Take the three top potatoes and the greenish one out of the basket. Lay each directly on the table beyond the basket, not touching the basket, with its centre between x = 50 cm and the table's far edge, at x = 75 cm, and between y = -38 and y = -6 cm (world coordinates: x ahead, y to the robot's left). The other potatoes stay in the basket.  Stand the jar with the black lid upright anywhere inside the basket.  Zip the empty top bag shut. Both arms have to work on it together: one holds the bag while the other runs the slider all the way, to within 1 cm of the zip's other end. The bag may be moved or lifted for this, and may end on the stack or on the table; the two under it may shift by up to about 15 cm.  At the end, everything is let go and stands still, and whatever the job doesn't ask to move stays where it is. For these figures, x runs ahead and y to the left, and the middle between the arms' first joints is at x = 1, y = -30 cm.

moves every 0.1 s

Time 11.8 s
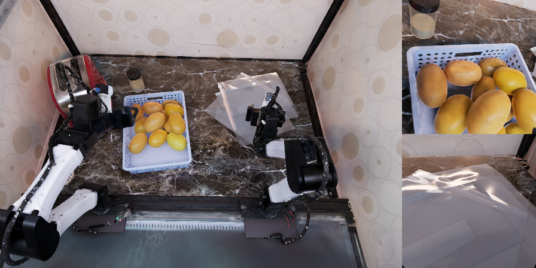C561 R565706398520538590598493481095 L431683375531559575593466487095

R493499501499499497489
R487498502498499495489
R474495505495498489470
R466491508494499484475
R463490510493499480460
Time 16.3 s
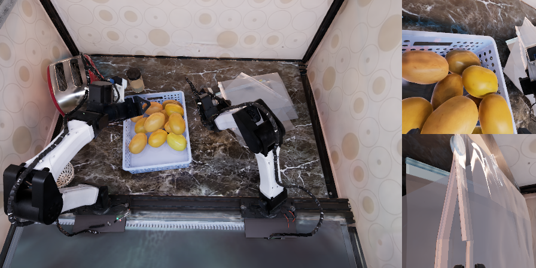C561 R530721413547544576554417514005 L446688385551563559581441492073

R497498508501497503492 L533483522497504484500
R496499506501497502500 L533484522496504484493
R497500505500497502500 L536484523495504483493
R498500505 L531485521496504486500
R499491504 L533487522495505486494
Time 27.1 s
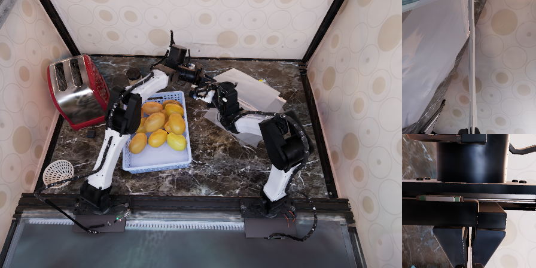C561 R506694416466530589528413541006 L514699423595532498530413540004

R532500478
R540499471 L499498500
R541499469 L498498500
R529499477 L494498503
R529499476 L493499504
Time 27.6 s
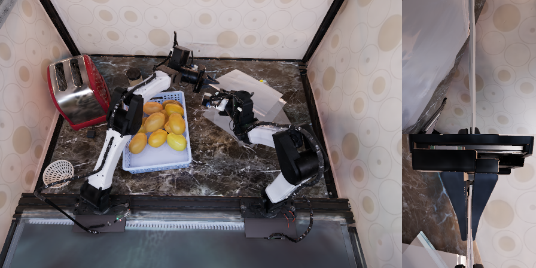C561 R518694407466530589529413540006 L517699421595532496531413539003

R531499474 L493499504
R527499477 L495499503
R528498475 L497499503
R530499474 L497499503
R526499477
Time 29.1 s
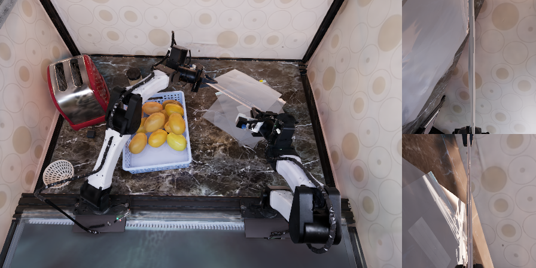C561 R548693385467530590529413540006 L515699421595531495530413540003

R509500486
R509500487 L501500502
R506501489
R505501490
R505501490
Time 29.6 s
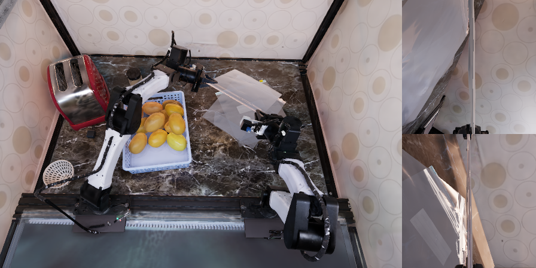C561 R552693382467530590529413540006 L515699422595531495530414540003

R505501489
R505501489
R504501489 L498501502
R502501491 L496501504
R500501493 L494500505
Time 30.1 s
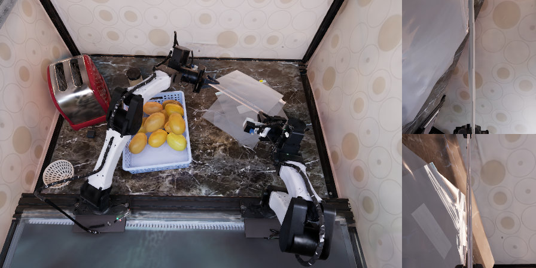C561 R554693380467530590530413540006 L517699420595531495531414540003

R499501494 L493501506
R499501494 L494501505
R499501494 L494501505
R499501494 L494501505
R499501495 L494501505
R500502496 L494502506
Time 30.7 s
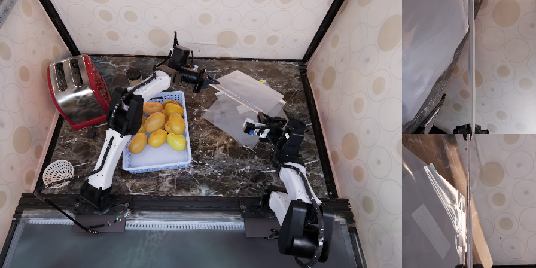C561 R554692380467529590529413539006 L517698420595531494531413539003

R500502497 L494502506
R500502497 L494502507
R500502497 L494502507
R500502497 L494502507
R500503498 L494502507
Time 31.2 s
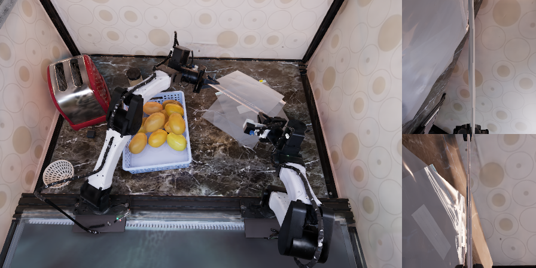C561 R554692379466529590529413539006 L517698420595531494531413539003

R500503498 L494502507
R500503498 L494502507
R500503499 L494502507
R500502499 L494502507
R501502499 L494502508
R500502499 L494502507
R500502499 L494502507
R501502499 L494502507
R501502499499500500490 L494502507500497500530
R501502499 L494502507500497500530
R500503499 L486498504500499500520
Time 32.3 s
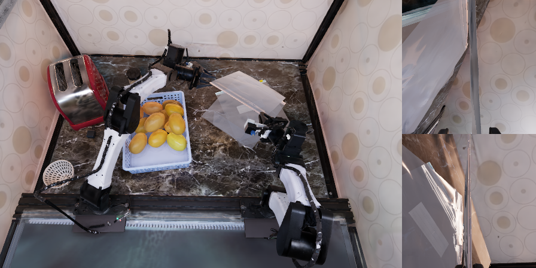C561 R555692379467528590530412538006 L512700426594534502530413540032

R496505499 L493491486498506498500
R496505500 L496484470498510497500
R497505500 L493476462498512496500
R497505500 L493472462499513495500
R498507501499499499495 L489469461500511498508
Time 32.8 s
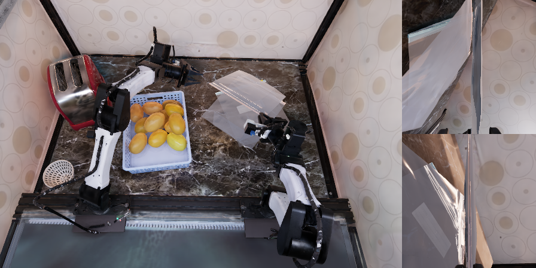C561 R554693379467529590530413539006 L497697428593537508530414542034

R499509503500499497495 L488472455500509502508
R500509503501500496495 L495478451499508503500
R501510506503500494495 L497479448500507505508
R502511508504500491495 L495483449500505506508
R504511509505501491495 L496489453499505506500
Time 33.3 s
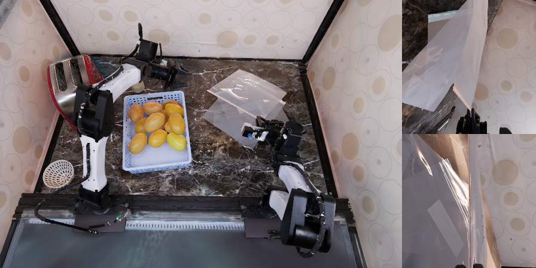C561 R553701379466534587525414544006 L485690417588545512537417541047

R504511511506501489495 L494492453499504507507
R505511512507501488495 L492495452499503508507
R505507512507501489495 L497499455498504506500
R506508512508502489495 L497498455499503507508
R506508512509502488495 L496499455500502508508
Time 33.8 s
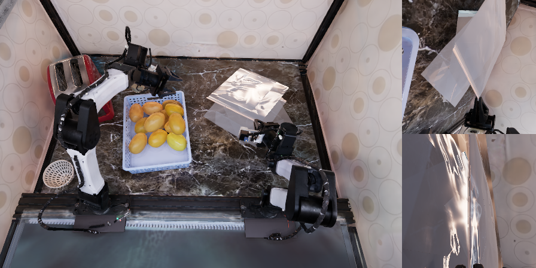C561 R553710381468538587515411544006 L475688407580557519546421541059

R505505510508502490495 L501502460498503506500
R506505509503502491495 L502501459499503506507
R506506509499501492495 L501503458499502508507
R505512508495501493495 L501507451499500510511
R504515507493501493495 L504504450500500511508
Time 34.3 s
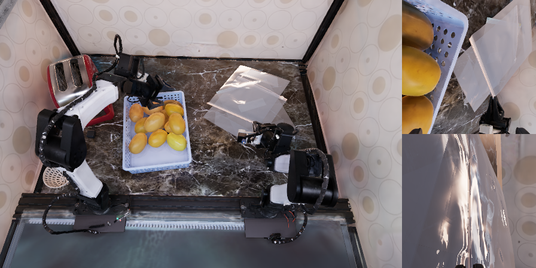C561 R554715383471542586507411546006 L466689396568567528554427543073

R504510505495502495521 L510504452500499511511
R505508502495502496521 L514508454499499511508
R506508498494503497516 L514511457498497512506
R506503498495502498500 L513513459497496512500
R508499497494503498500 L513512462497496512500
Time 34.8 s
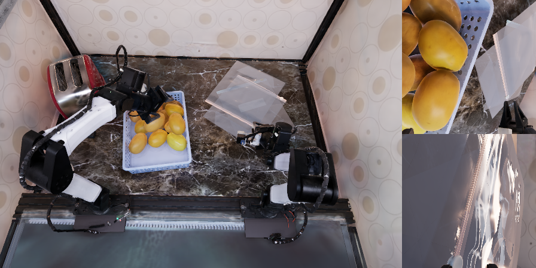C561 R554719382472549582505415552025 L466689384555575536562434543083

R509496495493503498500 L512512464498495513500
R509495493491503497500 L512512467498495513500
R510497490489503497500 L511512468498494513500
R509495491487506500505 L509512472497496510500
R507493492485508503505 L508512473496498507500
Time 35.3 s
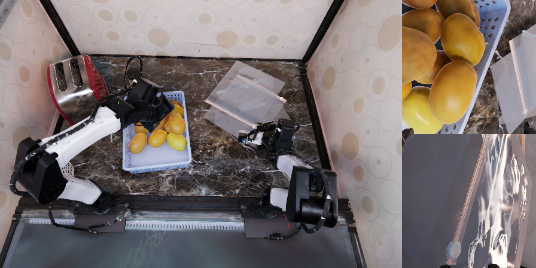C561 R555716379474557578505420560029 L466690376535582546568444547084

R505487494484510506508 L508511475495500503500
R504483494483512508506 L510510475494503501500
R502482493483512509509 L513509477494505500500
R501484492483512509506 L515508479494506499500
R501488492484511508500 L515509479494506499500
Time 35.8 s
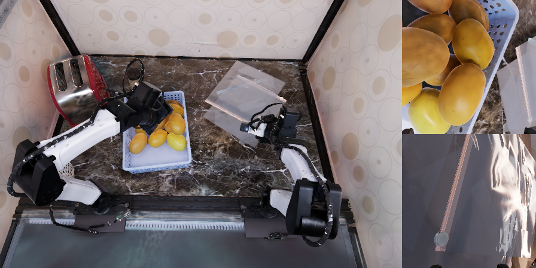C561 R556707379476567571518431570041 L464691375531582548567446550084

R501491492486510507506 L515509479494506499500
R501491493489509505506 L516508479494507499500
R501491495491508504500 L516507480494507499500
R502489497492507504500 L513507483494506498500
R502488498493507504500 L508505489495504498500
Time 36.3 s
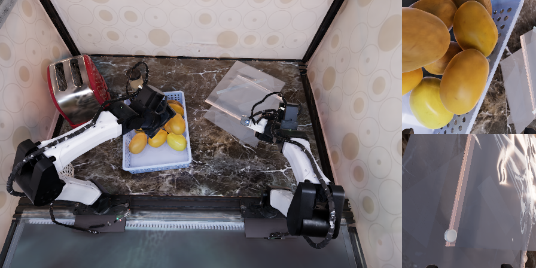C561 R555705377477573564527441576046 L467692372532584545569447549084

R502488499494506503500 L505504493497502499500
R502492499495505502500 L504502496
R502495499496504501500 L502501498
R502497500497503501500
R502497501498503500500
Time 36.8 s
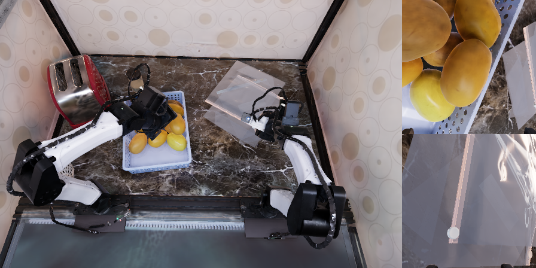C561 R555703376477576561531446578046 L468693370534584542570448549084

R502495502
R502494503
R502495503
R502498502
hold
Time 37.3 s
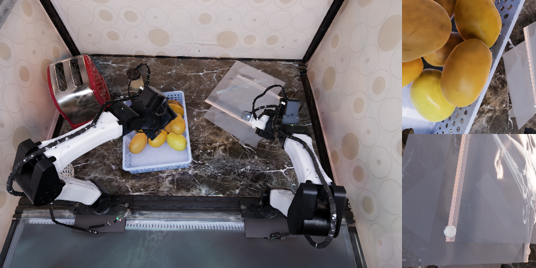C561 R555702377478576561533446578046 L468693370534584541570448549084

hold
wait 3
L502509506501503502500
L505519511502507504500
L509530517504511506500
L512537522505515507500
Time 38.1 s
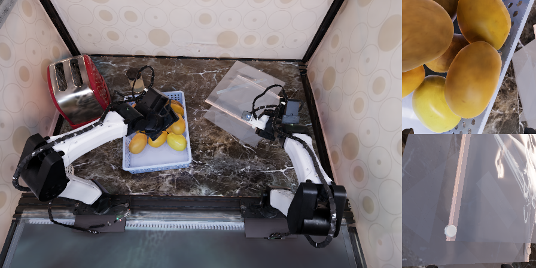C561 R556702377479576561533447578046 L469700371532586539575452545084

L511528521506513505500
L513523522506511502500
L515521521506509500500
L517523522505506499500
L516526520504505499500
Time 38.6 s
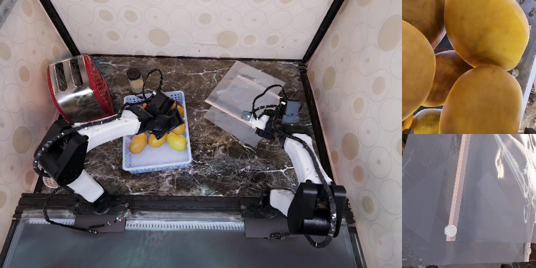C561 R556702377479576561533447578046 L473712377531587539582455536084

R493498496498499499506 L513516516503503498496
R486497493496498498506 L510507512503503498500
R474494486494498498510 L507502509503502498460
R468494481492499497507 L505502507502502499460
R477496482493501498500 L501505503500501501460
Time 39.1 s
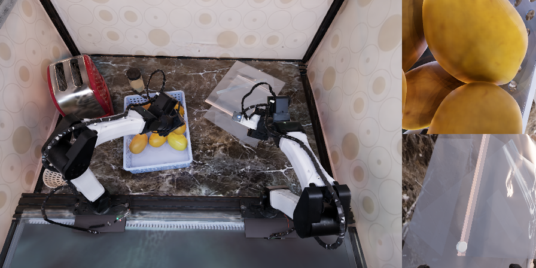C561 R547700375477579557527449582058 L476715380534585540581452534056

R479496481493503497506 L501504503500501500460
R478497480493505496506 L501504503500501500460
R478497482494503496500 L501504503500501500460
R477497482494504496507 L501494502
R477500482494506495507 L500484501
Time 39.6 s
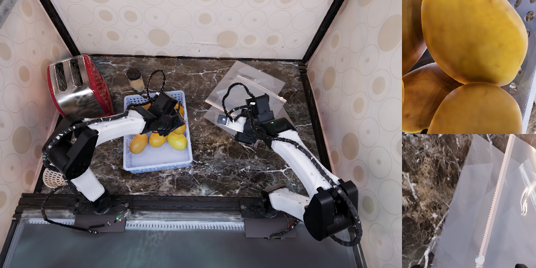C561 R533697368478583551523454586069 L476715381533585540581452533056

R481502485494505496500 L500481500
R479504485494505496506 L500467501
R479505486494506495506 L499454501
R477504486495505495500 L500450502
R474505485495505495506 L498450512504501499490
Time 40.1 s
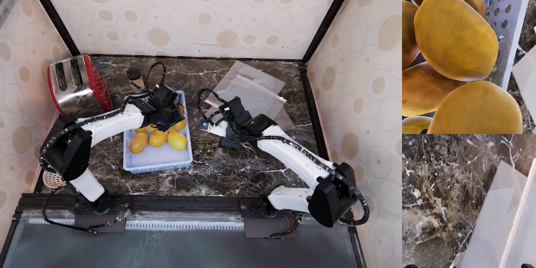C561 R520697362481588544519459589077 L476706382533586540582453534056

R475506486495506494506 L496457520504503501490
R480505489496505495500 L495468520504503502490
R481505490496505495507 L495478526504504503490
R484505492497505495506 L495488529503504505490
R480504493497505494500 L495488538504505505490
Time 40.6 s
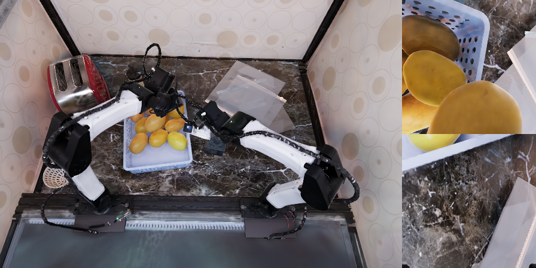C561 R508699358486591540519463591087 L474697393531585543584454529056

R477505493496503494506 L495486543506505505490
R479505495496504493506 L495485543507506505490
R481506496497504493500 L496486541506506505490
R482506496497503493500 L496489541506506506490
R482506497496503492500 L496491542506506507490
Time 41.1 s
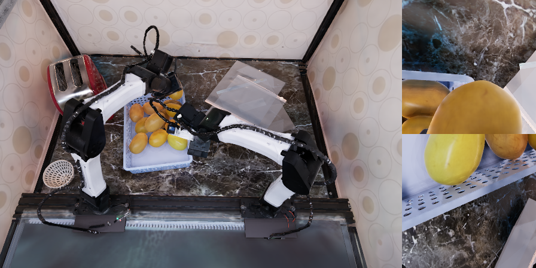C561 R497700356491593536517466592093 L472695410528584547588458523056

R484505498497503492500 L495493538506506507490
R484506500497502492500 L494496539506506507490
R486507500497502491500 L492498540507506508490
R487507501497502491500 L493498540507505508490
R487507501497502491500 L493504539507504507490
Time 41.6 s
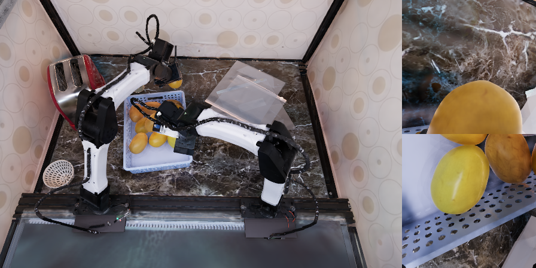C561 R485701358497595532517469594093 L471697428524583551592464514056

R488507500497501490500 L493508538506503506490
R489506501497501490500 L493512538505503505490
R491507500498501491500 L493517538505502504490
R493507500498501493500 L494520535505502503490
R494507499499501493500 L496521533505502502490
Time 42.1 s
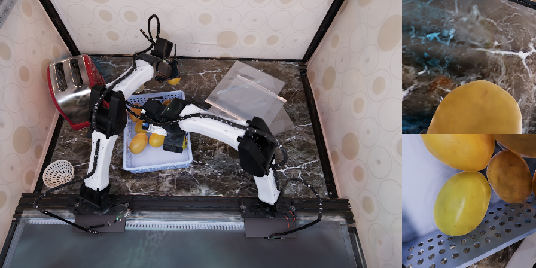C561 R477702360501595530516470594093 L468709440520584551595470511056

R498506499499500494500 L499509525505501501490
R501506498499500495500 L501505523506501500490
R505506498499500495500 L501502522506501499490
R503505499500500495500 L501503523507501499490
R502505499500500496500 L500505521506500499490
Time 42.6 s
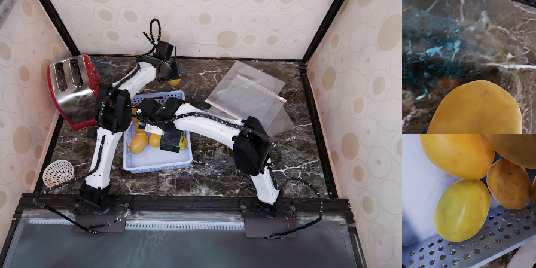C561 R475702360502596529516471594093 L467718446520583552595472510056

R504506498500500495500 L500505516504500499490
R505506498500500495500 L502501513505500499490
R506505498500501495500 L503497512505500498490
R505505498500501496500 L503496511505500498490
R506505498500500496500 L502500509504500498490
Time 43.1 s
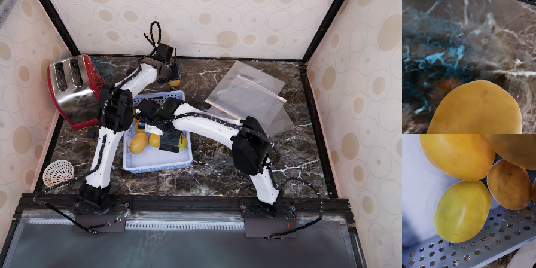C561 R475702360503595530516470594093 L467721449520582553595471509056

R505505498500500496500 L502503508503500499490
R504504499499500497500 L501505507
R503504499 L501504506
R502502500 L501501505
L501498505
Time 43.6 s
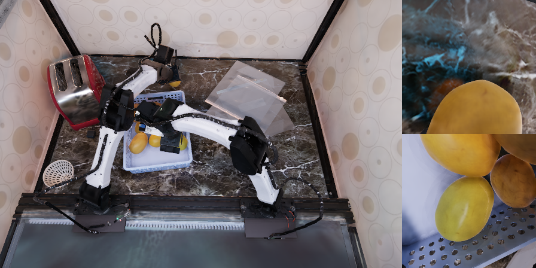C561 R476704360506595529515470594093 L467723449520582553595471509056

L501497505
L500497504
L500497504
L500497504
L500499502
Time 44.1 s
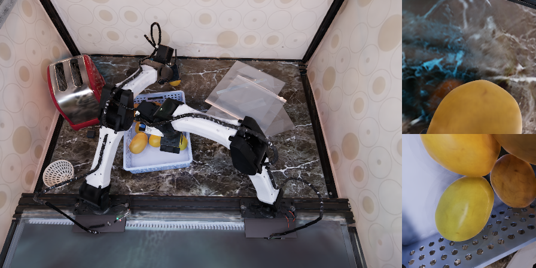C561 R476704360506595529515470594093 L467723450520581555595471509056

hold
hold
hold
hold
hold
R500509502 L500500499500500500522
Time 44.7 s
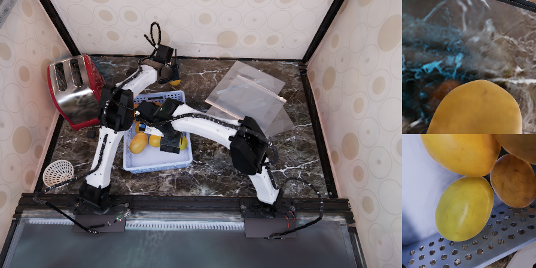C561 R476704360506595529515470594093 L467722451520581555595470509056

R500519504500499500500 L500500499500500500522
R502534507499498499500 L499493495500500500519
R502543511 L498485492
R499536511500498500500 L498482492
R497532511 L495462490
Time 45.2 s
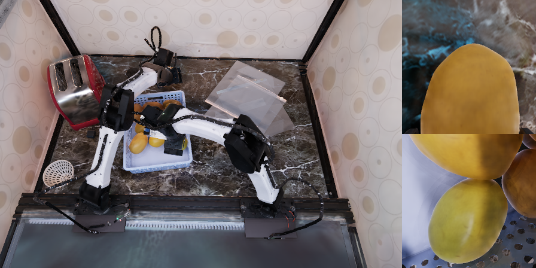C561 R478714361508596528514471595093 L466727448519583552596472510077

R495529509 L492443487504500498500
R496526508 L491436487505500498500
R498529509 L484433488505500500500
R499531509 L478440487503500502500
R499526507 L480458486500500503500
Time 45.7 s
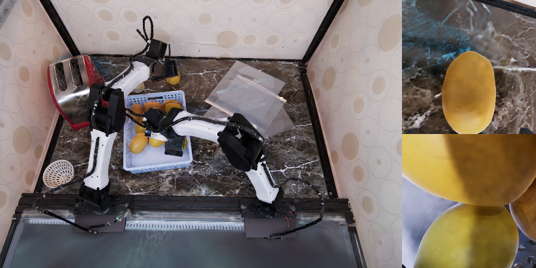C561 R477723365507595529513470595093 L461710445519581555595471509077

R500520505 L475463483498499505506
R499513503 L472463481498499506506
R499510501 L477466483498499505500
R501509500499499499460 L474462483499499506500
R502510500498499499460 L471460483500498507500
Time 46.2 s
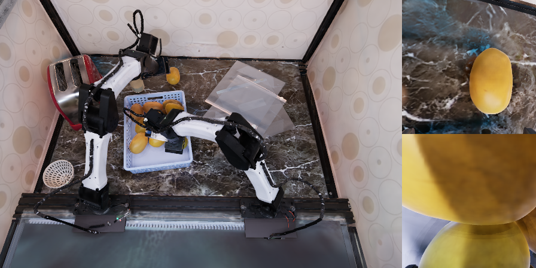C561 R476725366505595530513470594075 L453705441515584553597476511082

R503510500498500498460 L468461481499498508507
R503509500499500499460 L466461481500498508507
R501497500499500499460 L466466481500498508506
R499486501498500499460 L468471481499498508500
R497471502 L472478481498498508505
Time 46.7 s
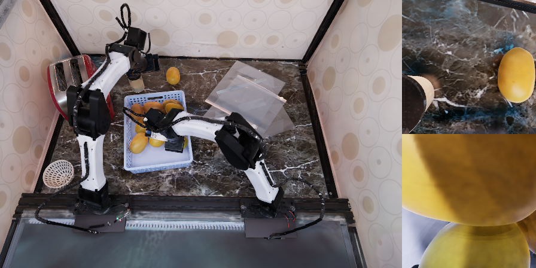C561 R476724366506596529513471595066 L441697437506586551598485513092

R493457502 L476482483498499508500
R494455501 L480484484498499507500
R496454500 L481484485499499507500
R500455499 L480483485499498507500
R502465498499500497490 L483482486500498505500
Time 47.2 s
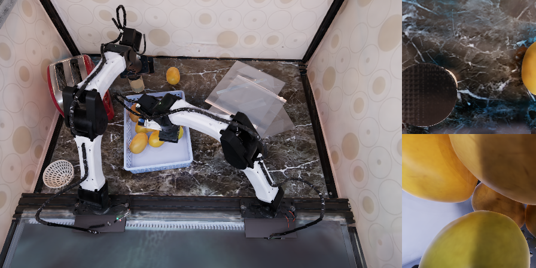C561 R472708369504595530513470594066 L434698434500588548599493514094

R508470508498497499490 L484481488500498505500
R515475517497494500490 L485481488500498506500
R516475523497493502490 L487482489500499506500
R514475531498492505490 L488481489501499505500
R511476532498490507490 L488480490501499504500
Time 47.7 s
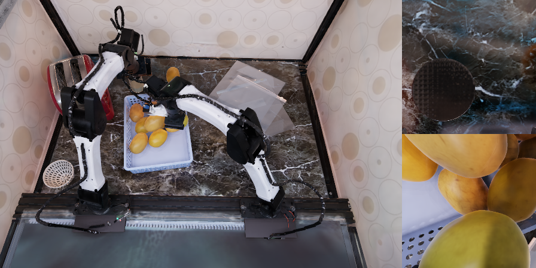C561 R477700379501596527510473596066 L431698432495589546599498515094

R510477533498488508490 L488480490501498504500
R505482523499490507490 L490479491501498503500
R504488524500488507490 L492480491501499503500
R502491528501487509490 L493479492
R500490536502485512490 L493479492502499502500
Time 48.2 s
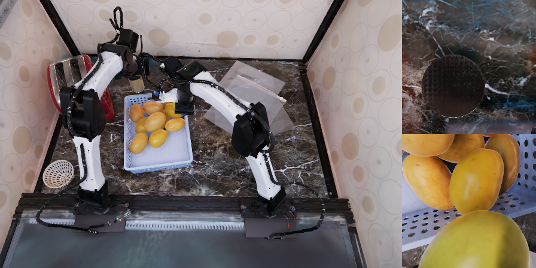C561 R483697391491597524502476597066 L429698432493589544599500515094

R499489531503488511490 L493478493503499501500
R498489533504488512490 L494478493503499501500
R497490534504486513490 L495479493503499501500
R496491539504485515490 L496480494503499501500
R496491532504488513490 L497480494503499501500
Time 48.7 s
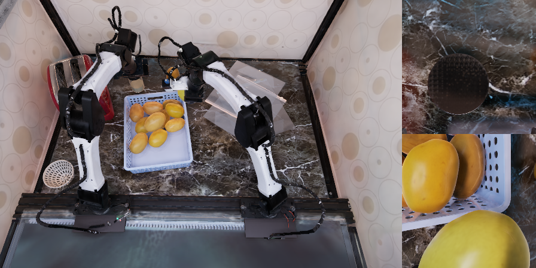C561 R488698405477594524495475597065 L428696431493589545599500515094

R498495531504489511490 L497482495
R496499531504489511490 L498489496
R495503535505488511490 L499498497
R495501527504491510490 L499505498
R498506526504493508490 L500506499
